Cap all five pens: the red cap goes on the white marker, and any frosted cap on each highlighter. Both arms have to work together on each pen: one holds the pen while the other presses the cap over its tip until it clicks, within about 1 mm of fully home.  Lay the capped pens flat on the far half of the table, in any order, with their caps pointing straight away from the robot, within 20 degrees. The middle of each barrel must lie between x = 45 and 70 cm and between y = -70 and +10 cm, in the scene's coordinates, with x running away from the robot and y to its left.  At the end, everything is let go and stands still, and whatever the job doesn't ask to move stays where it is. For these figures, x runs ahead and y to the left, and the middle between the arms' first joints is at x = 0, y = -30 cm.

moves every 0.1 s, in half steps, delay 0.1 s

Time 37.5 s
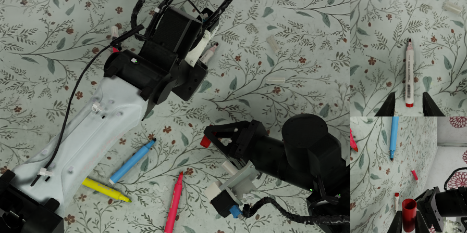C575 R514659289422547542461412526015 L507671326529587539578502438036

hold
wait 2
L509516509
L519530521
L517530519
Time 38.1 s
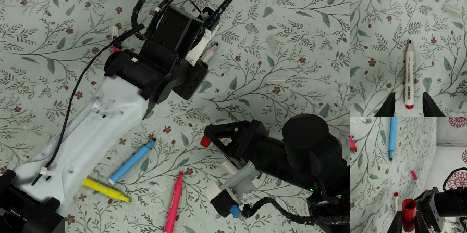C575 R514659289422546542461412526015 L508672328529587540578502438036

L516536515
L512532512
L513526518
L512526516
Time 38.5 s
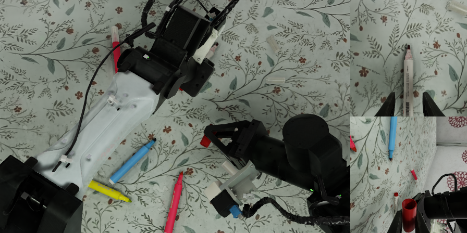C575 R514659289422546542462412526015 L511678330529587539578502437036

L508524511
L506518511
L505510509
L505510509
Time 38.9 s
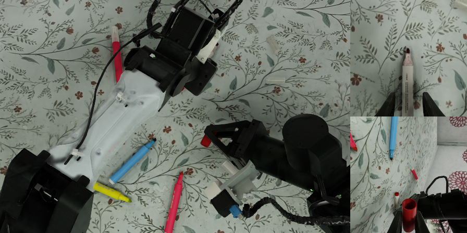C575 R515659289422547542461412527015 L513682332529588538578502437036

L503512507
L503518507
L501516504
L499510504
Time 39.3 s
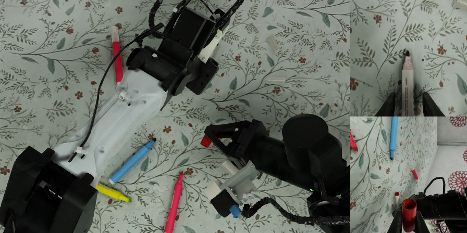C575 R515659289422547542461412527015 L513684332529588538577502437036

L499504504
L499500504
hold
hold
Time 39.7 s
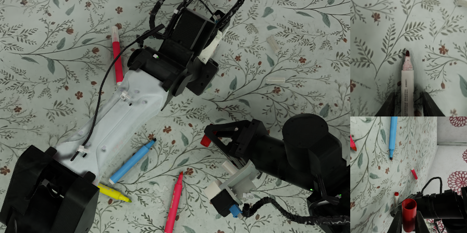C575 R515659289422547542461412527015 L514684333529587539578502437036

hold
hold
L500500500498500500464
L500500500498500500464
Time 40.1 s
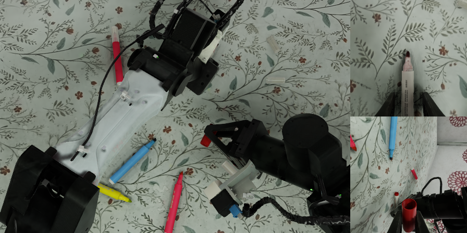C575 R515659289422547542461412527015 L514684333530587539578501437015

L498502500498500500485
L497504495498500502486
L495506495498500502486
L493484491496500499490
L490464486492500497490
L478444470489496490490
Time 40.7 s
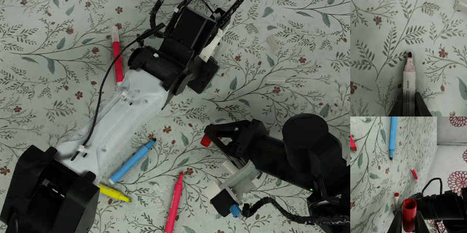C575 R515659289422547542461412527015 L514684333529588538578501438015

L471420455488496484490
L462404444487494482490
L454394442490492476490
L454398444492492472490
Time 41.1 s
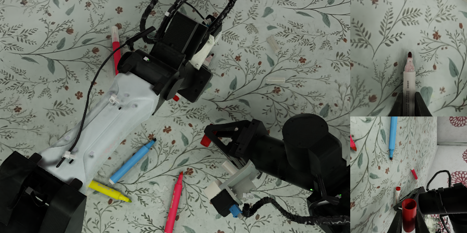C575 R515659289422547542461412527015 L509679325533589531580492440015

L453414438490492472490
R494500513 L457426439492492470490
R487500528 L459432437492494470490
R484504538 L459434435494494471490
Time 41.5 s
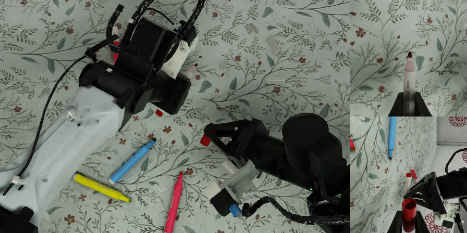C575 R514658291422547542461412526015 L499673313539589525581479446015

R475506555 L461434437495494469490
R470504566 L461436437497494467490
R460500575 L461440437495494467490
R456500574504494503490 L459442435495494467490
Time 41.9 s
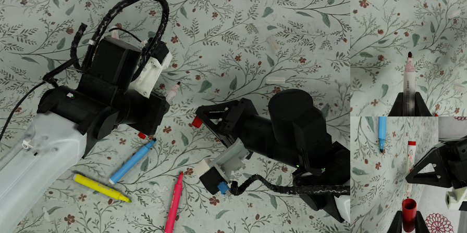C575 R510659301424548543461413529015 L491669302548585521581466452015

R454502572502494502490 L459444435493494467490
R455504568502494502490 L461446435493494467490
R469506544 L476454456498496473490
R466510525 L485458463498498473490
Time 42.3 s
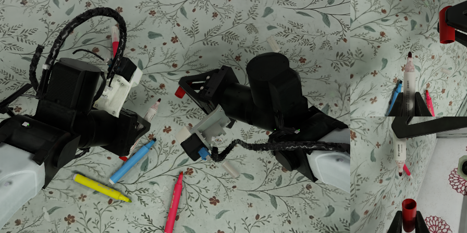C575 R502658313423547543462412528015 L483664293557580519579454460015

R462512510 L491464468498498475490
R456514511 L487466468496498475490
R463514504 L490468474499500480490
R475516492 L498468486501500482490
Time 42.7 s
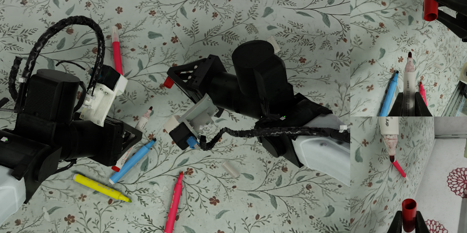C575 R497657316422546542462411526015 L480663289562576518576446464015

R484516485 L503472492502502484490
R487514482 L505474495502502484490
R489514480 L503476496502500486490
R494514485 L503480496502502488490
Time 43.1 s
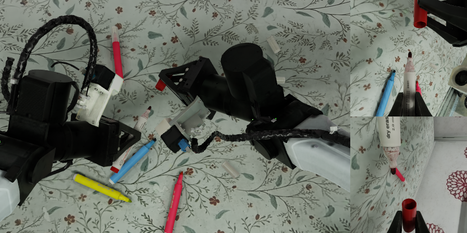C575 R494658314422546542462411526015 L481662290566573518574442465015

R497514483 L501482494502502490490
R497516479 L501484494503502492490
R496516475 L501484494503502492490
R497516477 L501486494503502494490
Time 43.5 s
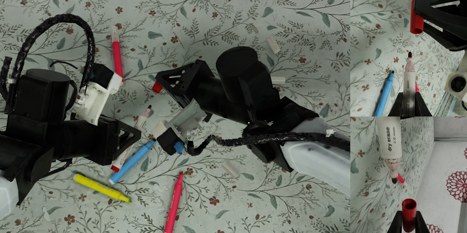C575 R493658313422546542461412526015 L481661290567572518573441465015

R500512484 L501486494503502494490
R504508488 L499488494
R505508491 L501488496
R504508488 L500492498
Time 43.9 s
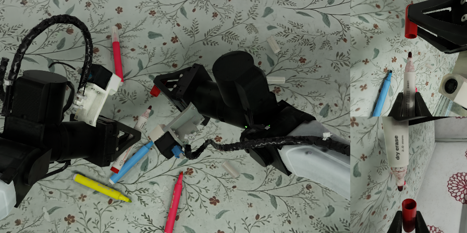C575 R493658312422547542461412527015 L481660289569570518571440464015

R504508488
R504506490
R501500494
hold
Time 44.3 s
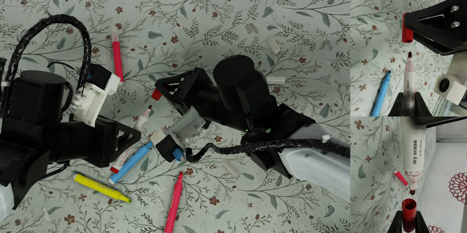C575 R493660311422547542461412527015 L481659289569570518571439464015

hold
hold
R500504498
R500504498
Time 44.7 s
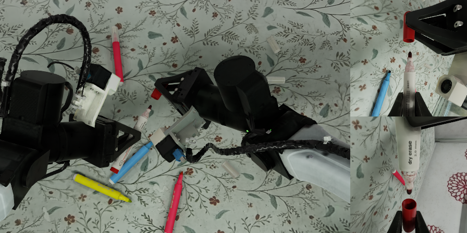C575 R493659310422547542461412527015 L481659289569570518571439464015

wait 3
R499504496
R497506491498498500490
R498504490
R498502490
R497500493
R499498496
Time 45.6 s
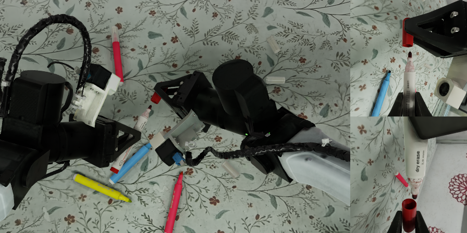C575 R493660309422547541461412527015 L481659289569570518571439464015

R498498498
R498498498
R498498498
R498498498
R498498498
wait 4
R495500493500496500490
R490500488
R487500480496492501490
R486502474491490503490
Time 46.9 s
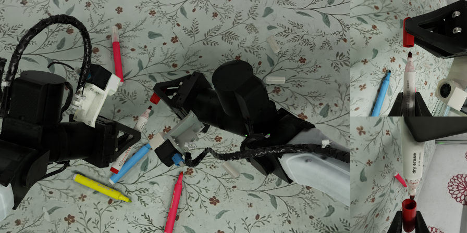C575 R492659308421546541461411526015 L481659289569571518571440464015

R487506470490494502490
R488504470491496503490
R479504452490490502490 L504488515509500497490
R471504441487484504490 L506480527515500496490
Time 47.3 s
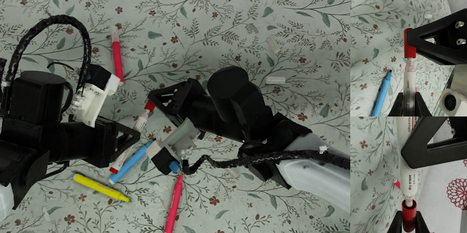C575 R489659304420546537462412527015 L481659289568571518571440464015

R474504447487484504490 L505478531517500497490
R468504432485478504490 L507468544525498496490
R464504421485472504490 L510458554531498493490
R462504419483470503490 L513450563537498494490
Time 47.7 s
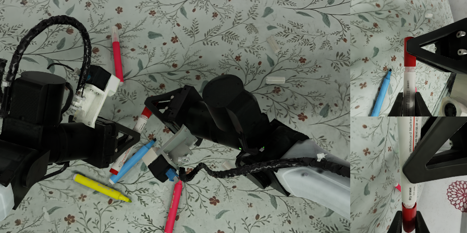C575 R488660301420547537461412526015 L481660288568571517572439465015

R466504422483470503490 L512448565539498494490
R463506415483468505490 L513444571542498492490
R463506411481466505490 L513440575544498493490
R460506407481462505490 L514436577546498491490
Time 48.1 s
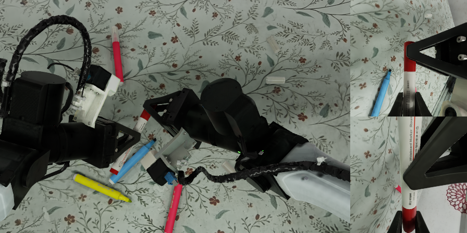C575 R488659301420547537461412526015 L481659288569571517571439465015

R456508402481460505490 L514432581548496491490
R455508396479458505490 L515428585552496492490
R452508391479456505490 L514426589554496490490
R452508389479456505490 L514424591554496490490
R452508389479456505490 L514424591554496490490
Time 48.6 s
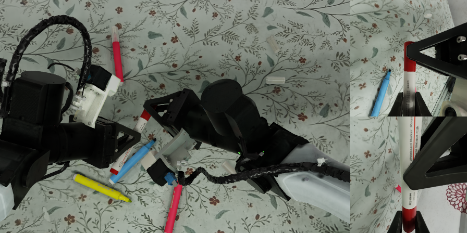C575 R488659301420547538461412526015 L481659288569571517571439464015

R452508389479454507490 L514424591554496490490
R452508389477454507490 L514424591552494490490
R452508389477454507490 L514424591552494490490
R452508389477454507490 L514424591552494490490
R452508389477454507490 L514424591552494490490
R452508389477454507490 L514424591552494490490
R452508389477454507490 L514424591552494490490
R464506418483466503490 L511442571540496492490
R476504446490478502490 L508460550527496496490
R477504450490480502490 L507462548527496496490
R490502476494492501490 L504480527514498498490
R501500504500504500490 L501498506502498500490
R501498508500506500490 L499500504500498500490
R501498506500504500522 L499500504
R501498504500504500522 L499500506
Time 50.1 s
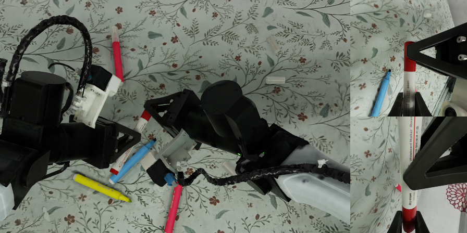C575 R488659301421547539461412526018 L481659288569571517571440464015

R512492500500504500518 L499500504
R523486495 L499500504
R535482493499506496500 L494502515503494505490
R543486495497510491500 L488504526505490509490
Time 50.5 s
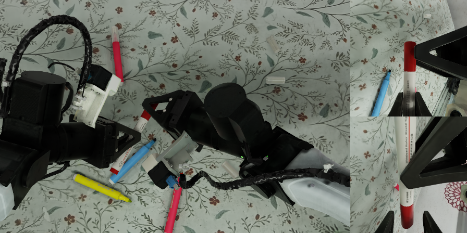C575 R490656299420545539462411525036 L481659289569570518571440463015

R555496498490516484500 L476510553507480517490
R570506503487522478500 L466514578510472524490
R562518508485522477500 L468510574511474522490
R563524512483524477500 L463516581510470526490
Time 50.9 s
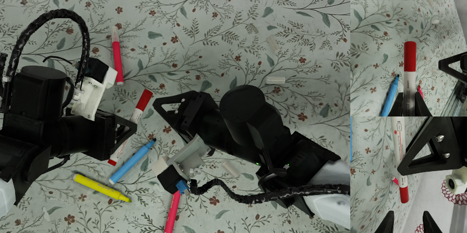C575 R496650298423548543461412528036 L478660296561575526579448467015

R563530514482526475500 L457518584510466530490
R556524517483522477500 L462516575508470526490
R555514521485524479500 L459520579508468528490
R553506526487524480500 L457522582508466530490
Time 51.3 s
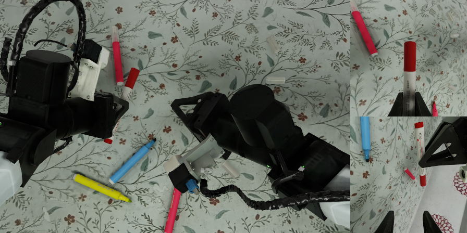C575 R504654298432558545456419538036 L473662305547580536588460475015

R543498525490522484500 L462518573506470525490
R544496527489522482500 L460524575506468527490
R548500528487524482500 L456528576505466531490
R544500527488522484500 L461524569504470527490
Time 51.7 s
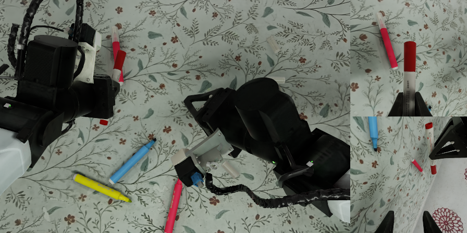C575 R509654300440564548455424546036 L468665316532584544595472485015

R547504525486524484500 L459532569502470529490
R549506524485524481500 L455538566501468531490
R545502523486522484500 L460536561500470528490
R543504525486520484500 L461548553498470528490
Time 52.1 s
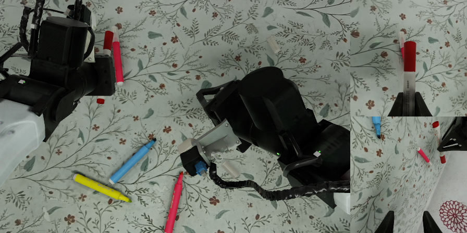C575 R515653303448569550455428554036 L463669327515586549599484496015

R539512520486518484500 L463550543496472526490
R538514518486518484500 L466550539496474524490
R534516517486516486500 L468546534495478521490
R530518517486514486500 L472536524495480519490
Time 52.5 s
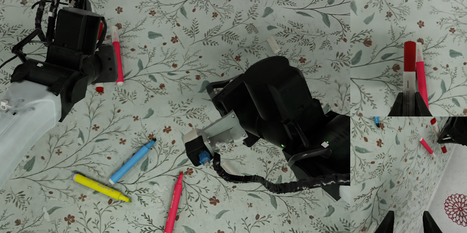C575 R519653304454573550456432559036 L459676333502587549600494506015

R530516517486514486500 L479530517498484516490
R528516516488514486500 L483530507498488512490
R528514516488514488500 L485532504496490510490
R528514516488514488500 L487532506497490508490
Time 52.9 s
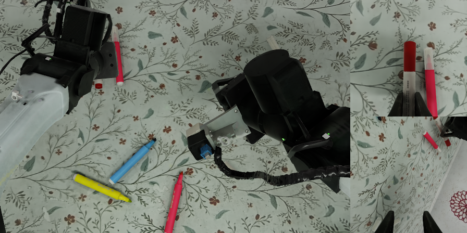C575 R521654305458576549457435563036 L457679335497587549600498509015

R528514516488512488500 L489532506499490508490
R526514516490512488500 L490528511501490506490
R526514514490512488500 L492522513501492506490
R522514512490510488500 L492518511501492504490
